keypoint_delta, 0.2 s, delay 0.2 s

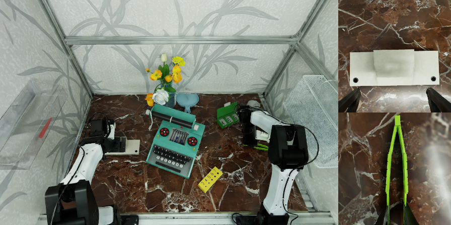R 438 859 448, 39 92 -11, -27 0 -96, 23. L -269 779 404, 0 88 47, 100 0 0, 95. Camera 873, 0 79 61, 100 0 0

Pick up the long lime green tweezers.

R501501501492500477505500520 L500500500505500500496500500
